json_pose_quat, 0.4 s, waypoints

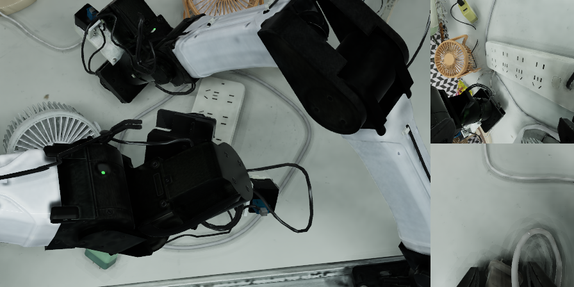R 395 118 16, 45 50 -74, 75 -66 1, 44. L 162 -1 148, 70 -26 -66, -62 22 -75, 92. Camera -126 -8 701, 48 -4 -88, -10 -100 -1
{"right": {"position": [0.395, 0.118, 0.016], "rotation": [0.146, -0.850, -0.384, -0.330], "gripper": 0.044}, "left": {"position": [0.162, -0.001, 0.148], "rotation": [0.235, -0.523, 0.746, -0.337], "gripper": 0.092}}

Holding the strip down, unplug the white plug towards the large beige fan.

{"right": {"position": [0.373, 0.093, 0.119], "rotation": [0.152, -0.847, -0.382, -0.337], "gripper": 0.086}, "left": {"position": [0.161, 0.001, 0.146], "rotation": [0.237, -0.522, 0.749, -0.332]}}
